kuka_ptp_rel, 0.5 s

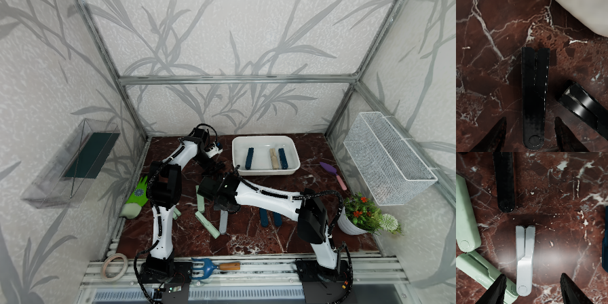R joints 64 120 106 -68 17 66, 232 64 118, 32 -1 -95, -5 -100 -1, 54. L joints -13 126 104 -52 12 35, 470 159 64, 21 -26 -94, -76 -64 1, 51. Camera -121 61 882, 64 0 -77, -1 -100 -1

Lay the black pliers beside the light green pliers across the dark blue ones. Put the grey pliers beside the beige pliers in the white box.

R: PTP_REL {A1 1.88, A2 1.67, A3 -3.80, A4 4.85, A5 0.28, A6 2.06}
R: GRIP(54.3)
L: PTP_REL {A1 -0.06, A2 0.05, A3 0.04, A4 0.01, A5 -0.03, A6 -0.05}
L: GRIP(51.8)
